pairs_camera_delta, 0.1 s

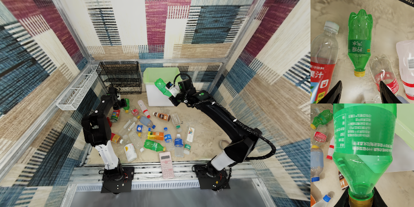R 116 -43 680, -38 -7 92, 71 -66 25, 29. L -285 24 856, 9 23 97, 95 -32 -1, 57. Camera 795, -1 -62 -78

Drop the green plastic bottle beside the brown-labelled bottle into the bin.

R: position x=+4 y=-61 z=-10 rotation rx=+5.6 ry=-3.8 rz=+8.8 grip=-29 | L: position x=+1 y=+2 z=+1 rotation rx=-1.2 ry=+0.9 rz=+0.4 grip=-1
